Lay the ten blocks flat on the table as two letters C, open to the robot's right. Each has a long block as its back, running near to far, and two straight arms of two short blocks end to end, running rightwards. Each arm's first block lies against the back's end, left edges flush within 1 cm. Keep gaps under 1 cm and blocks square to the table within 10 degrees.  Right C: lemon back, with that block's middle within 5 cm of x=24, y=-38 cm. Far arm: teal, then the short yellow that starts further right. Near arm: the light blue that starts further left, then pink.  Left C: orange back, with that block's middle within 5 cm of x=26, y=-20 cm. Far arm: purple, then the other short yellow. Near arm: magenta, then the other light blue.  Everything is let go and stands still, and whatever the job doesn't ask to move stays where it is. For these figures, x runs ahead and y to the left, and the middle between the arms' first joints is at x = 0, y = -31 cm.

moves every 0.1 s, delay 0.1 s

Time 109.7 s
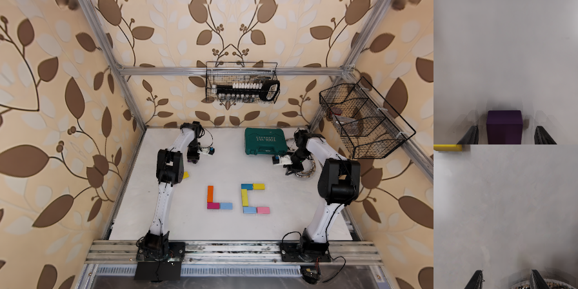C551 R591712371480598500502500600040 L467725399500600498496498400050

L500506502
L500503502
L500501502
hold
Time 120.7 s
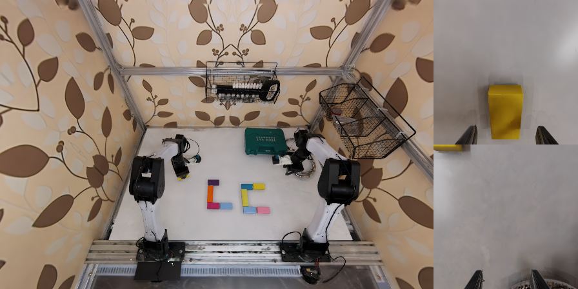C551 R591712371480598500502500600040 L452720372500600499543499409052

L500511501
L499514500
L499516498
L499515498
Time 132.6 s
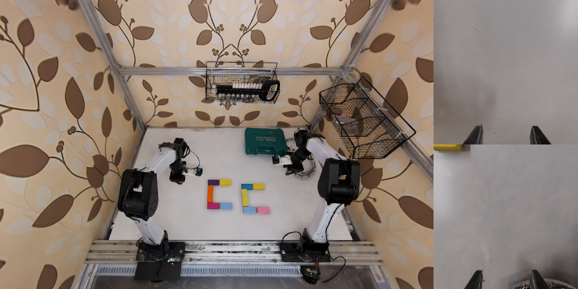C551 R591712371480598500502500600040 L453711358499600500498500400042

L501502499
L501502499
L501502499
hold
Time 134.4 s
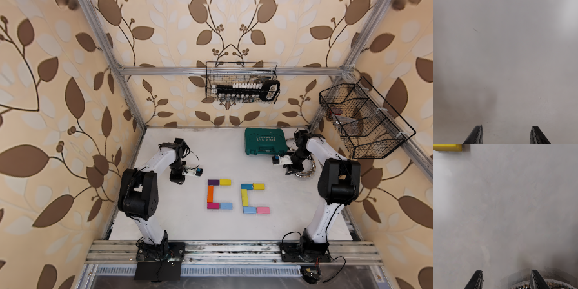C551 R591712371480598500502500600040 L453711358500600499498499400042

done
